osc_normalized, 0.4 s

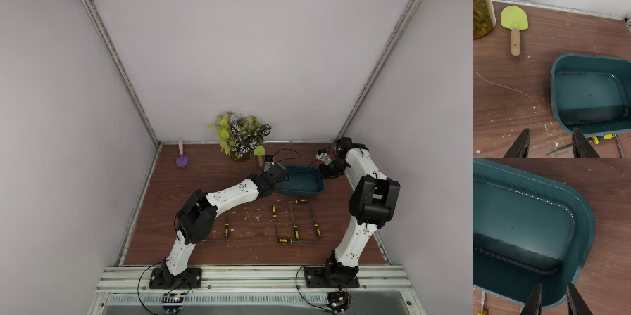R 409 -361 105, 15 18 -97, 19 -97 -15, 25. L 379 -108 145, 66 -28 -69, -16 -96 24, 40. Camera -126 50 897, 65 1 -76, 0 -100 -2

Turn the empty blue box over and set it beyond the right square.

[0.044, -0.048, -0.010, 0.039, 0.041, -0.135, 0.46, 0.074, -0.053, -0.075, -0.009, -0.002, 0.043, 0.14]
